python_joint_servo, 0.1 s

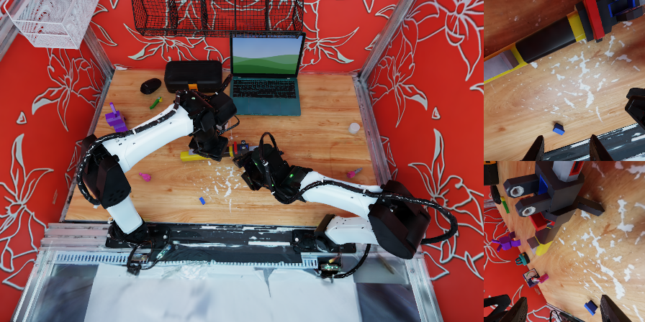R joints 52 72 33 0 -1 97, 214 -26 102, 46 62 -64, -49 -42 -76, 62. L joints -44 101 91 -76 3 -24, 231 60 148, 1 -9 -100, -35 -93 8, 41. Camera -154 -33 869, 46 0 -89, 2 -100 1
right.servo_j([0.910, 1.262, 0.581, 0.004, -0.020, 1.696])
right.gripper.move(0.062)
left.servo_j([-0.768, 1.755, 1.587, -1.329, 0.053, -0.414])
left.gripper.move(0.041)

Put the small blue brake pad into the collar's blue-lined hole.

left.servo_j([-0.773, 1.520, 1.345, -1.199, 0.041, -0.154])
